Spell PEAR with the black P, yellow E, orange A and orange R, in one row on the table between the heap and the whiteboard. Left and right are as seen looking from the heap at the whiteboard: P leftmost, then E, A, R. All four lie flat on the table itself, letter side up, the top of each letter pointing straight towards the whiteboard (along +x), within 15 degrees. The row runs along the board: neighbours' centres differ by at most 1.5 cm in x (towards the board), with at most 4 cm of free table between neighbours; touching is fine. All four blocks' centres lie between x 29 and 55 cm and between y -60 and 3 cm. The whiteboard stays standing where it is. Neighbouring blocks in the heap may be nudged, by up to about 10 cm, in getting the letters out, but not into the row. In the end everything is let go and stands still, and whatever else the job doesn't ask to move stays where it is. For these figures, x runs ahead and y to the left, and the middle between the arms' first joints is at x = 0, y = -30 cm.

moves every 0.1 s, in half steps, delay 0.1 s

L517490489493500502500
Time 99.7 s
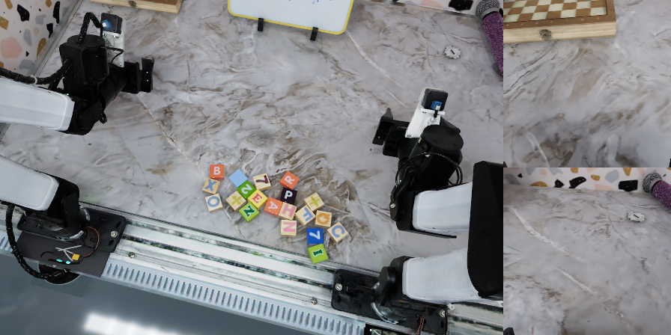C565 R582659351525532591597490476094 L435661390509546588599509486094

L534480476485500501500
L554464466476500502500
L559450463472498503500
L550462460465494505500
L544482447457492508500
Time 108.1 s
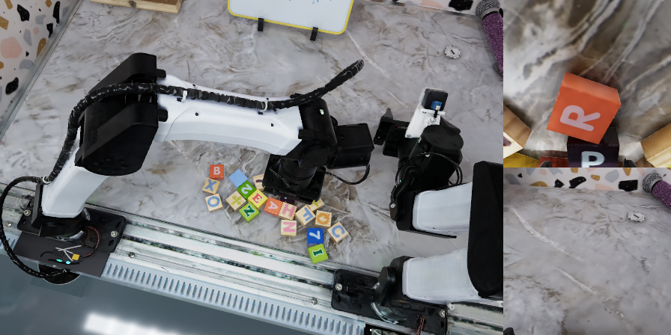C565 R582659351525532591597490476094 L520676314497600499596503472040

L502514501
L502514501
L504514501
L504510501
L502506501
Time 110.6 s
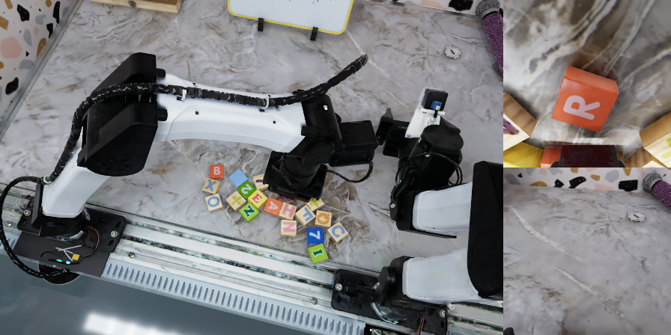C565 R582659351525532591597490476094 L519673314494600498596505471028

L506472500503500492490
L506478502502500494490
L504490501
hold
L500506500
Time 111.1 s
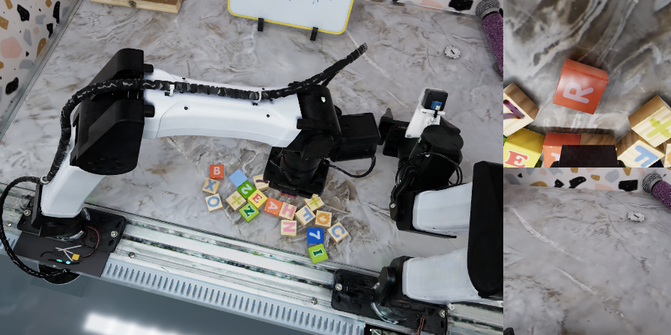C565 R582659351525532591597490476094 L520669314498600499596502471028

L500506500
L500506500
L500506500
L501506498
L501506498
L500506500
L500506500
L500506500
L500506500
L486506516
L474506533
L454504552500498500490
L444496570
L449482573500498494490
L455476573501500490490
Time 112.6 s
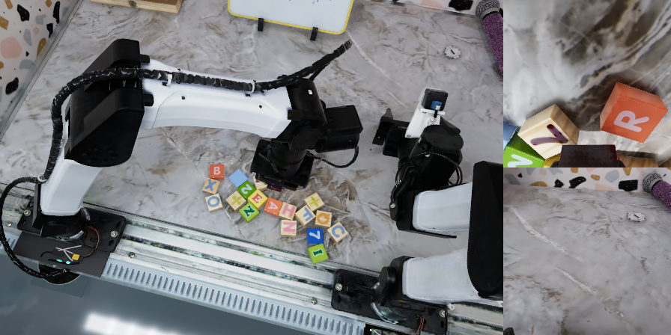C565 R582659351525532591597490476094 L512672320493600498596506472028

L454482571501502490490
L449488569500502494490
L446488570502502494490
L448488571503504492490
L447488568503504492490
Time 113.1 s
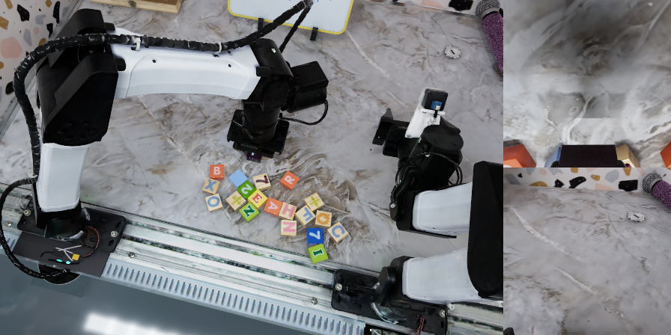C565 R582659351525532591597490476094 L502670335494600498597505475028

L446488570503504492490
L445488572502504494490
L444490570502504494490
L444492570502504494490
L443494567502506494490
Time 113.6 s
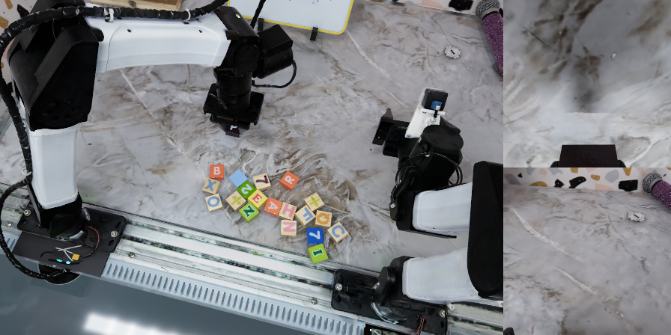C565 R582659351525532591597490476094 L491670349495600497597504477028

L445496566502506494490
L464494543502506494490
L471504534504506495490
L476512528504506495490
L473518529502504494490
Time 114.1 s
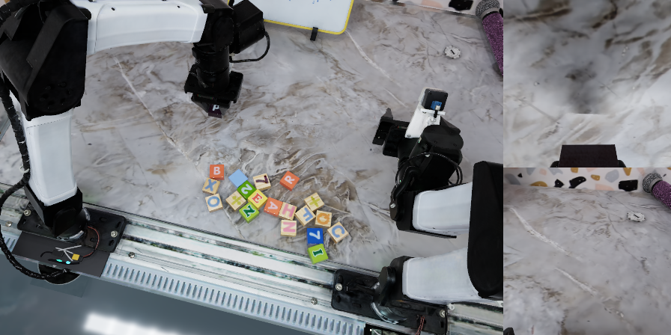C565 R582659351525532591597490476094 L483671360496600497597503477028

L478514526502502494490
L486518521
L495522509
L497526503
L495528502
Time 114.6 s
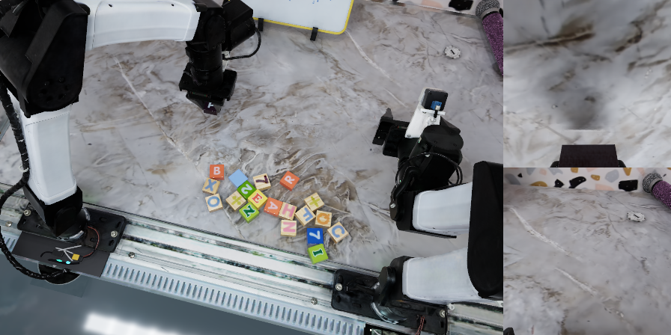C565 R582659351525532591597490476094 L480673363497600498597502476028

L495530502
L495526502
L493528502
L493530502
L491528501
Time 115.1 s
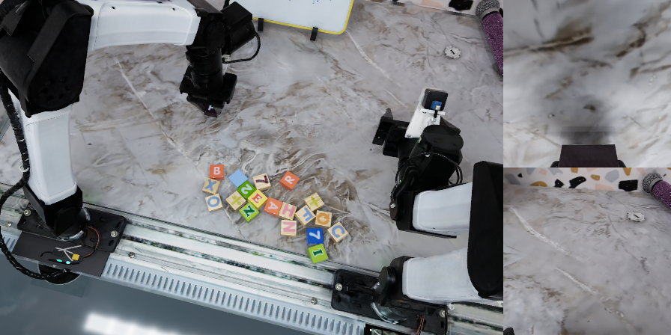C565 R582659351525532591597490476094 L480675363498600499597502476028

L491524501
L493518502
L494516500
L492516499
L492516499
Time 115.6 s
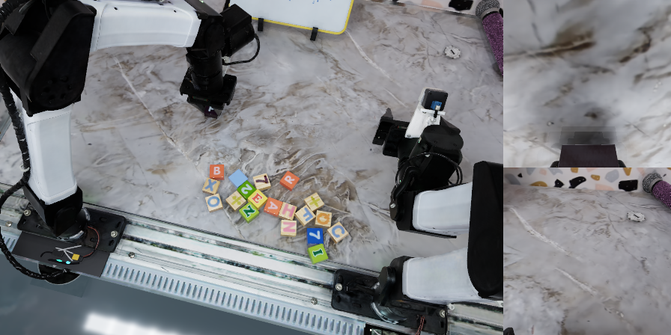C565 R582659351525532591597490476094 L480677363498600499597502476028

L494514500
L498508499
hold
hold
hold
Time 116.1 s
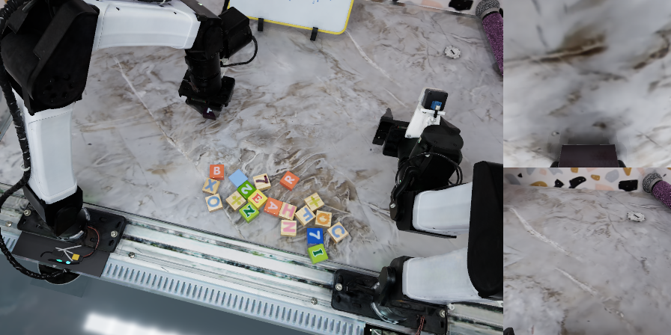C565 R582659351525532591597490476094 L479679364498600498597502476028

hold
hold
L499498497500500500514
L498498499500500500513
L498498499500500500509
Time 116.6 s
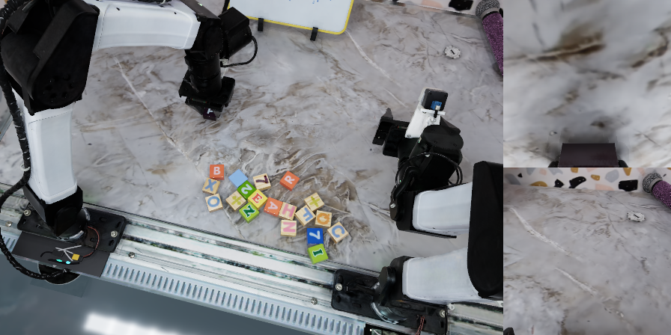C565 R582659351525532591597490476094 L479679363498600497597501476035

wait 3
L502476501
L502456501
L506436494503504499500
L513420488503508499500
L525426460503516497500
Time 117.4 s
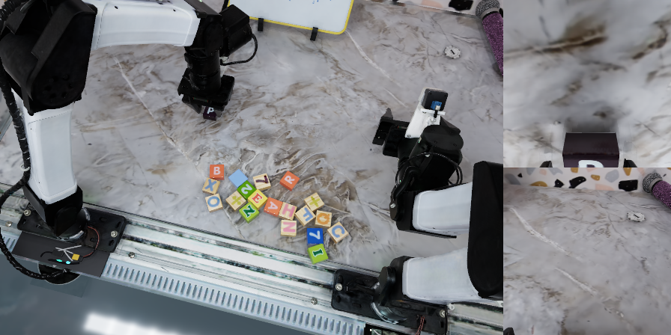C565 R582659351525532591597490476094 L479676363497600497597502475040

L535442436503522499500
L534460427502524501500
L533476423499524502500
L527484423499520502500
L528488419499520502500
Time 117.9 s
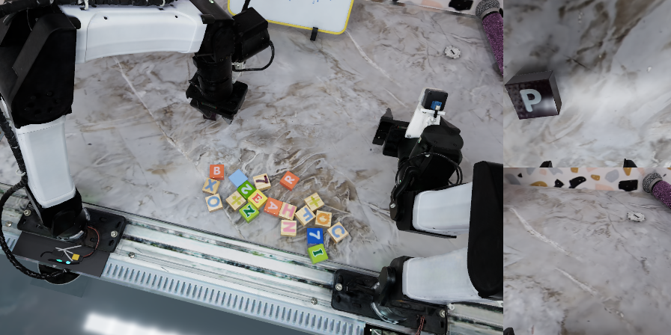C565 R582659351525532591597490476094 L486669353498600498592501462040

L533486412502522501500
L536484413503520499500
L535484417503518499500
L536484421503518499500
L536486421503518499500
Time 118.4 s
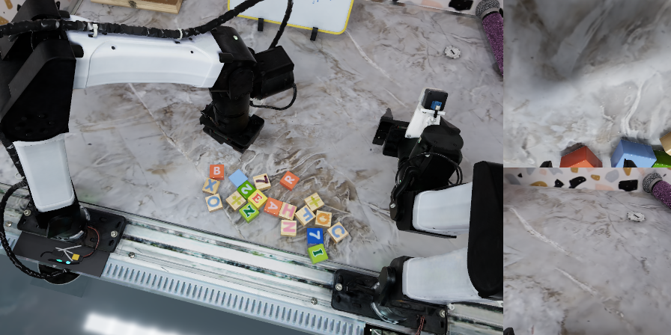C565 R582659351525532591597490476094 L494669334497600498583502445040

L536486421503518499500
L534488427503516499500
L532490437503512499500
L530492449503510499500
L527496459501508498500
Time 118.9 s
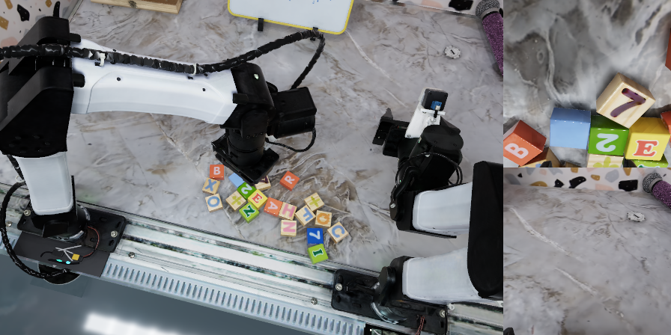C565 R582659351525532591597490476094 L499668320497600499575501434040

L520502467
L514502477502502501500
L515502480
L517502482502502501500
L519504481
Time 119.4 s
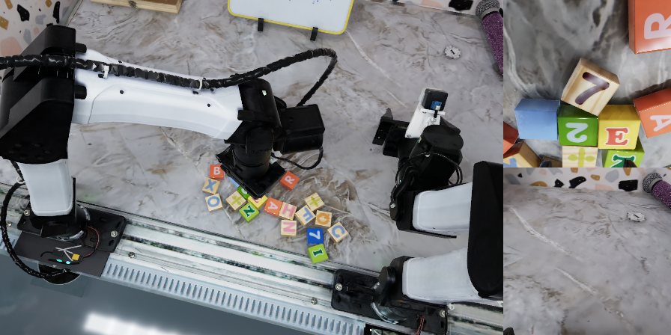C565 R582659351525532591597490476094 L502669315497600499572501430040

L519506481503502499500
L519504481
L519504481501502498500
L517504487
L515502493
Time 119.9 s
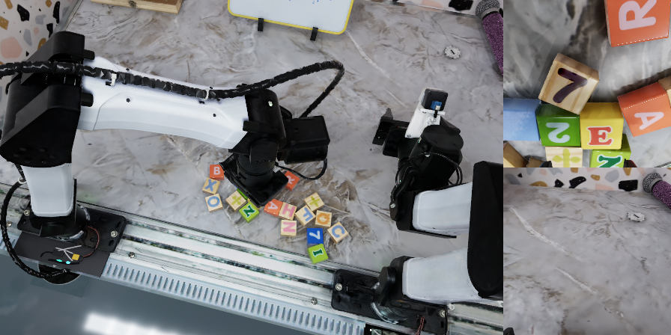C565 R582659351525532591597490476094 L503670312496600499570502428040

L515498494
L515496494
L515496494
L515496494
L510498495
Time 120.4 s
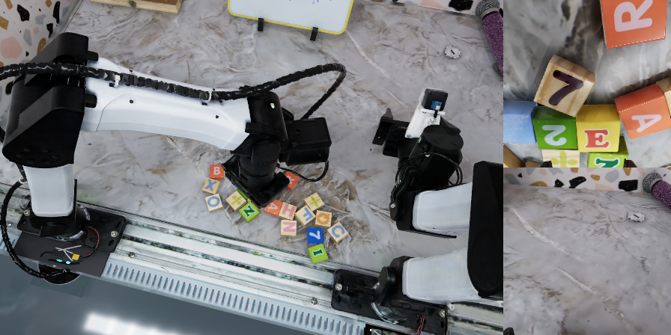C565 R582659351525532591597490476094 L504670312497600499570501428040

L506500496
hold
hold
hold
hold
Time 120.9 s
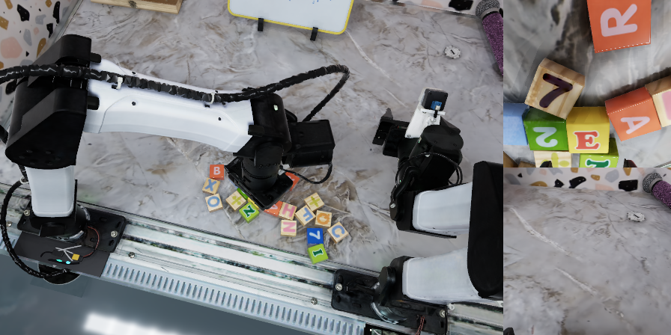C565 R582659351525532591597490476094 L505670311497600499570501429040

hold
L499510502
L499518502
L499524502
L496522501
L492526499
L489528501
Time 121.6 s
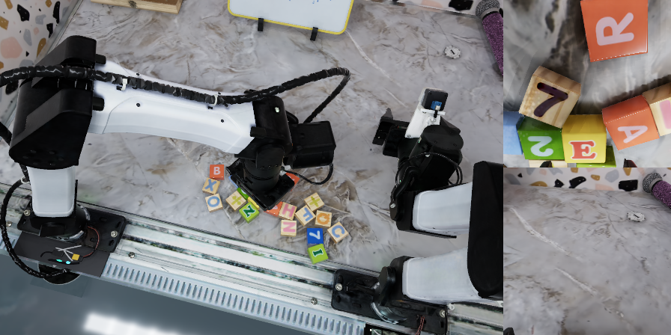C565 R582659351525532591597490476094 L506671311498600499570501429040

L489528501
L489528501
L489526501
L489520501
L489516501
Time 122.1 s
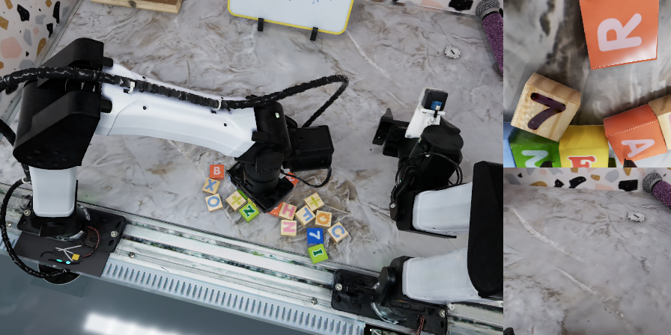C565 R582659351525532591597490476094 L506674311498600499570501429040

L489512501
L487512500
L487512500
L489510501
L493506502
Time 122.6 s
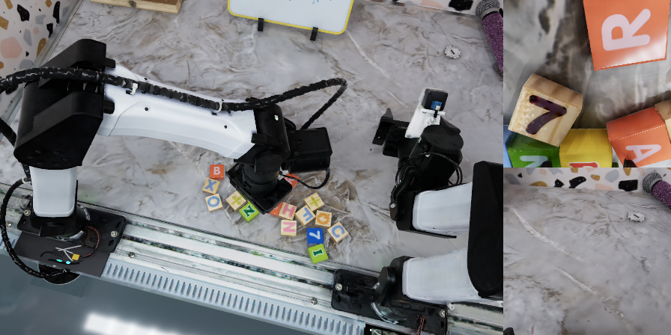C565 R582659351525532591597490476094 L505676311497600499570501429040

L497504501
L497502501
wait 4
L497502501502500501478
L497502501502500501478
L497502501502500501488
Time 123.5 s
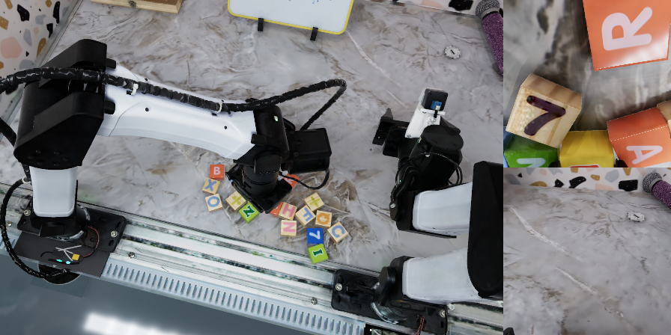C565 R582659351525532591597490476094 L505676311498600499570501429028

L497502501502500501490
L497502501502500501490
L497502501502500501490
L496482501
L496462501
L497444501
L497428501
L508430501
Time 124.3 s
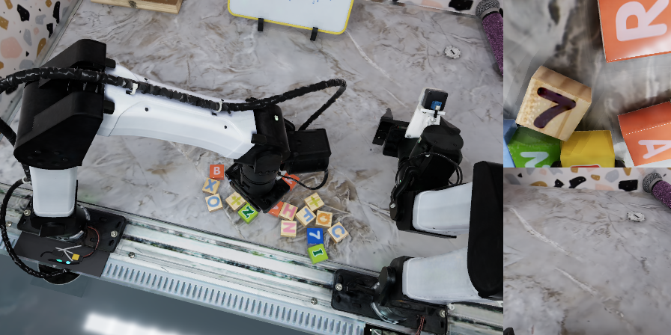C565 R582659351525532591597490476094 L503675311495600500570503429028

L511442499498500493490
L510452497498500493490
L511456498499500491490
L515458499499500489490
L518458498499500489490
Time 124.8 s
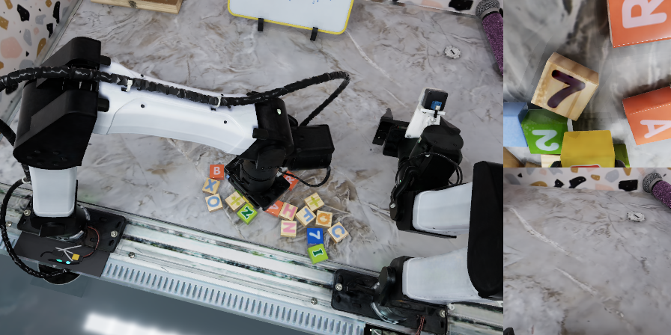C565 R582659351525532591597490476094 L503672312492600500570505429028

L516462497499500489490
L511474498499500491490
L503490497
L499502496
L499506496
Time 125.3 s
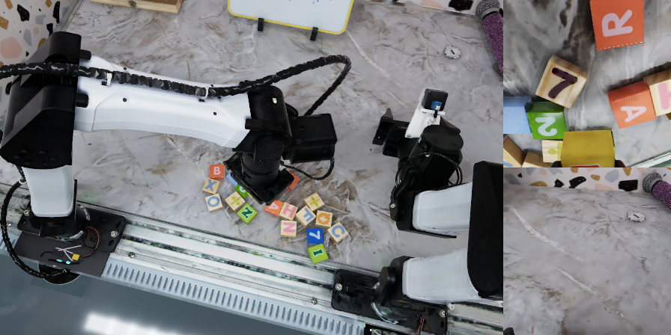C565 R582659351525532591597490476094 L505666312498600500570502429028

L499506496
L499506497
L499506497
L498506499
L498506499
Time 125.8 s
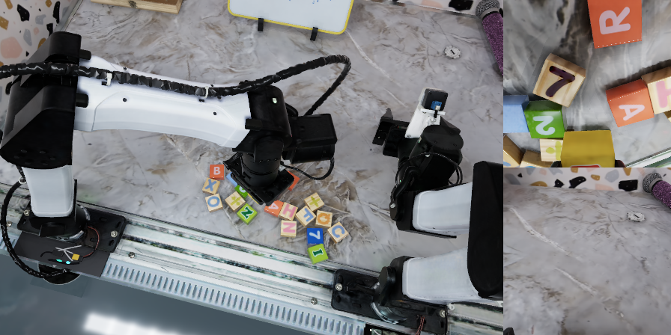C565 R582659351525532591597490476094 L505666311498600499570501429028

L498504499
L498504499
L500504500
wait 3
L495502520499494502490
L489500538499488502490
L481500566499480502490
L477500585500474500490
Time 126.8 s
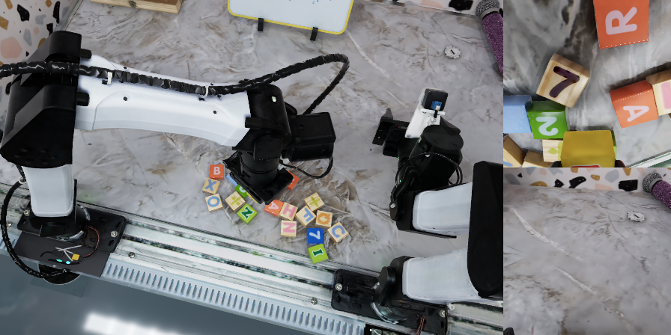C565 R582659351525532591597490476094 L504667313497600499572501431028

L477498585500474500490
L477496583500476500490
L480494582501476498490
L479492584500476500490
L480492588500476500490
